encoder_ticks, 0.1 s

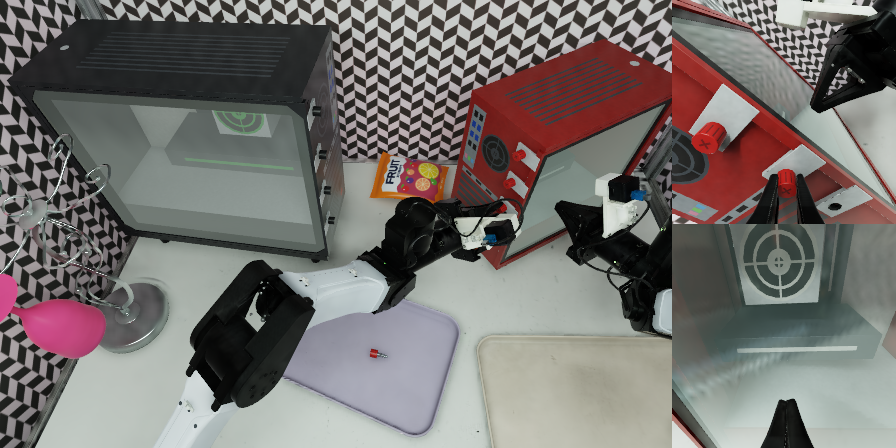R joints -17 112 49 55 -47 -5, 489 -322 152, 86 51 -11, 51 -86 -2, 0. L joints -43 142 102 41 15 47, 470 -203 171, 51 -86 -1, -60 -35 -72, 13. Camera 2 -2 725, 62 9 -78, 5 -100 -8
1850,3322,2606,2673,1510,1993,0,1558,3668,3203,2515,2224,2581,13

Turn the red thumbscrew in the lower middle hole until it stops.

1850,3322,2606,2673,1510,1993,0,1555,3669,3211,2517,2220,3044,0
